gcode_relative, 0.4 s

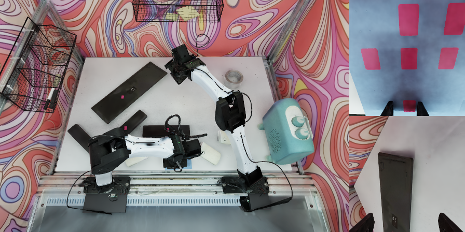R 534 20 133, 52 38 -76, -50 -58 -64, 70. L 90 6 15, 0 2 -100, 5 -100 -2, 24. Camera -142 -2 945, 46 1 -89, 0 -100 -1

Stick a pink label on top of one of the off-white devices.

T1 G91 G1 X1.2 Y0.3 Z1.0 A0.1 B-0.3 C-0.2 S70.0
T2 G91 G1 X0.0 Y-0.4 Z1.0 A-0.3 B0.4 C0.0 S14.8
